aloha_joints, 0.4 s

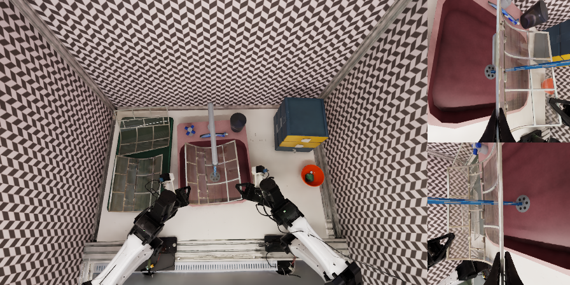R joints 34 60 42 -20 -20 59, 238 -77 192, 42 70 -58, -5 -62 -78, 2. L joints -36 48 45 -35 1 -57, 229 137 211, 61 -48 -63, 11 -74 66, 1. Camera 89 27 1150, 35 0 -94, -1 -100 0
[-0.636, 0.846, 0.778, -0.607, 0.022, -0.997, 0.01, 0.591, 1.042, 0.735, -0.347, -0.349, 1.022, 0.02]

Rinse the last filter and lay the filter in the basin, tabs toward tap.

[-0.449, 1.062, 0.890, -0.498, 0.163, -0.849, 0.00, 0.473, 1.278, 0.886, -0.255, -0.443, 0.940, 0.00]
